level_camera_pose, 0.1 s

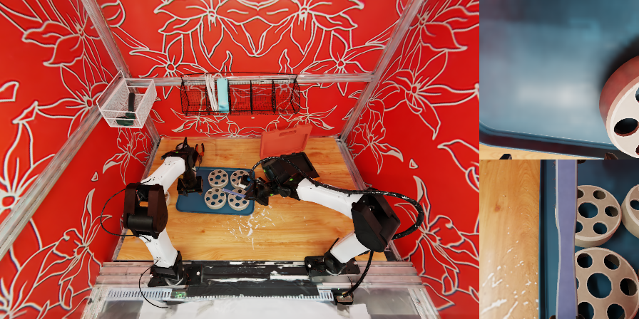R 17 732 399, -75 66 9, 12 0 99, 12. L -229 783 445, 0 100 -2, 100 0 9, 59. Camera 865, -2 77 64, 100 2 0
R504683350425566509512500599012 L443696361500600498600500509059

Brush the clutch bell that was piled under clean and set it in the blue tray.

R504683350425566509512500599000 L436694364500600501598500481059
